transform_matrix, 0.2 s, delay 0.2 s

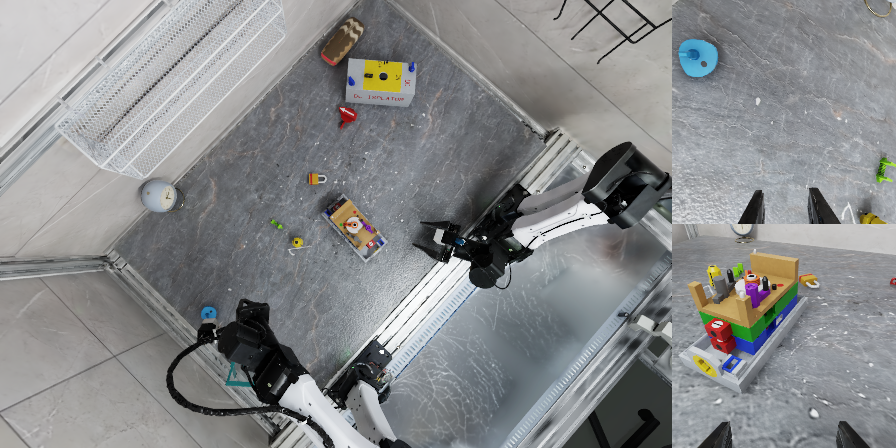R 145 -90 72, 87 37 -32, 39 -92 0, 60. L 354 355 137, 61 9 -79, 55 -76 33, 26. Camera 289 91 928, 5 -5 -100, -73 -68 0
right matrix: 0.295 0.387 0.873 0.145 0.126 -0.922 0.366 -0.090 0.947 0.002 -0.321 0.072; gripper: 0.060
left matrix: 0.574 0.552 0.605 0.354 0.639 -0.764 0.091 0.355 0.512 0.335 -0.791 0.137; gripper: 0.026

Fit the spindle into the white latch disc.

right matrix: 0.295 0.387 0.874 0.145 0.125 -0.922 0.366 -0.090 0.947 0.001 -0.320 0.072
left matrix: 0.358 0.485 0.798 0.387 0.455 -0.837 0.304 0.452 0.815 0.254 -0.521 0.140; gripper: 0.025
